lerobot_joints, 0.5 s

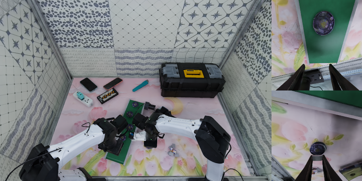R joints 54 110 75 -55 2 -29, 204 -23 42, 0 -1 -100, 99 -12 0, 22. L joints -41 75 49 -64 -2 -20, 154 177 85, 0 1 -100, -35 -94 -1, 58. Camera -111 59 887, 64 0 -77, 0 -100 0
{"right_j1.pos": 53.5, "right_j2.pos": 110.0, "right_j3.pos": 75.5, "right_j4.pos": -55.4, "right_j5.pos": 1.6, "right_j6.pos": -29.3, "right_grip.pos": 25, "left_j1.pos": -41.5, "left_j2.pos": 75.0, "left_j3.pos": 49.0, "left_j4.pos": -64.2, "left_j5.pos": -2.4, "left_j6.pos": -20.4, "left_grip.pos": 67}

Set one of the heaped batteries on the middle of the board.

{"right_j1.pos": 53.6, "right_j2.pos": 111.2, "right_j3.pos": 73.5, "right_j4.pos": -51.9, "right_j5.pos": 1.5, "right_j6.pos": -28.3, "right_grip.pos": 20, "left_j1.pos": -41.5, "left_j2.pos": 75.0, "left_j3.pos": 49.0, "left_j4.pos": -64.0, "left_j5.pos": -2.4, "left_j6.pos": -20.4, "left_grip.pos": 65}
